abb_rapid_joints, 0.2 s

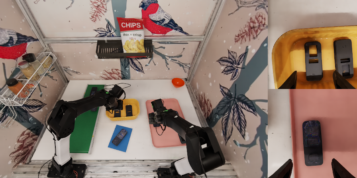R joints 21 83 47 -29 9 14, 312 -213 67, 44 2 -90, 6 -100 1, 66. L joints -34 113 87 -45 -10 -38, 387 73 82, 37 -3 -93, 7 -100 6, 61. Camera -131 -86 847, 68 4 -74, 4 -100 -1
T_ROB_R: MoveAbsJ [21.4,82.8,46.6,-28.6,8.5,14.5], vmax, fine, tool0;
T_ROB_R: g_MoveTo 66.2;
T_ROB_L: MoveAbsJ [-34.2,113.0,87.1,-44.7,-9.8,-37.6], vmax, fine, tool0;
T_ROB_L: g_MoveTo 61.3;

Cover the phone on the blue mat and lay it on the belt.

T_ROB_R: MoveAbsJ [19.7,82.4,46.3,-24.8,5.6,10.1], vmax, fine, tool0;
T_ROB_R: g_MoveTo 65.7;
T_ROB_L: MoveAbsJ [-34.5,113.7,84.6,-41.4,-11.6,-38.0], vmax, fine, tool0;
T_ROB_L: g_MoveTo 62.1;
